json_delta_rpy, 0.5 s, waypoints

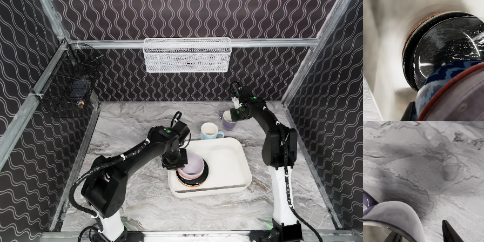R 586 -243 58, 45 1 -89, 16 -98 7, 45. L 266 69 106, -3 -22 -98, 8 -97 21, 19. Camera -107 57 894, 62 0 -78, 0 -100 0

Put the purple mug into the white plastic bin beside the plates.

{"right": {"grip": 0.50}, "left": {"position": {"x": 16.0, "y": -15.1, "z": -26.4}, "rotation": {"roll": -6.6, "pitch": -5.5, "yaw": 1.3}, "grip": 0.00}}
